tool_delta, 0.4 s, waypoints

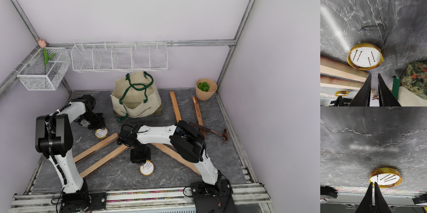R -86 817 275, 0 97 -24, 99 2 10, 7. L -338 801 491, 24 97 10, 7 -12 99, 12. Camera 855, 1 77 64, 100 -2 0

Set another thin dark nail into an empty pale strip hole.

R493508500496498501499 L511489515513498486501
